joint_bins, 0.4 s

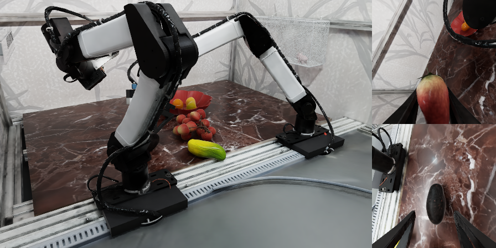R joints 57 131 104 -43 -31 -28, 205 175 73, -27 53 -80, 96 9 -26, 71. L joints 23 59 43 -19 46 77, 318 306 238, 81 -44 -40, -57 -41 -71, 47. Camera -539 472 445, 79 -45 -41, -50 -87 0

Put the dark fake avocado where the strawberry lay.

132 136 126 142 130 136 196 128 128 128 128 128 128 117
